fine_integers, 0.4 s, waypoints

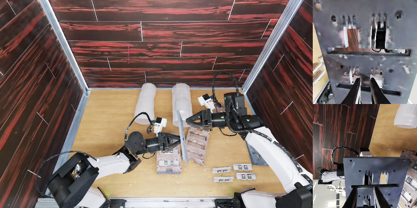R 270 -80 303, 14 94 -32, 24 -34 -91, 23. L 211 -39 255, 14 -98 12, -19 9 98, 13. Camera -111 57 890, 63 0 -78, 0 -100 -1
26961,-8035,30317,-18980,-1327,-2999,2319,21116,-3886,25529,14548,-231,2594,1283

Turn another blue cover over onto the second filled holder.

26938,-8039,30100,-19010,-1287,-2944,2274,21176,-3748,27442,14010,-489,2986,0
